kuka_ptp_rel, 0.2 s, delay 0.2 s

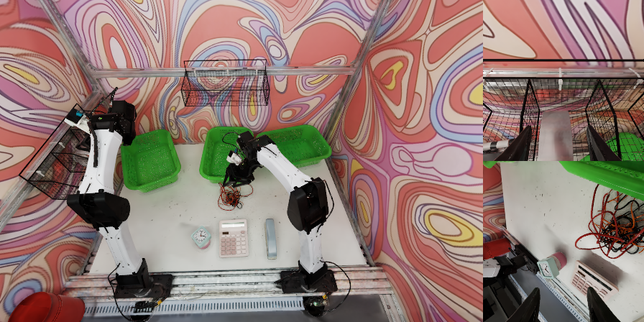R joints 28 115 109 -74 -37 14, 322 -21 197, -15 60 -79, 25 -75 -62, 47. L joints 2 116 135 -83 -73 -66, 394 482 391, 7 96 -26, 100 -6 5, 54. Camera -122 -65 881, 64 0 -77, -2 -100 -1

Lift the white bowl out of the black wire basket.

R: PTP_REL {A1 0.02, A2 1.60, A3 2.62, A4 -0.87, A5 -0.82, A6 -0.24}
R: GRIP(45.6)
L: PTP_REL {A1 0.07, A2 0.08, A3 0.37, A4 0.13, A5 0.20, A6 0.36}
L: GRIP(54.3)
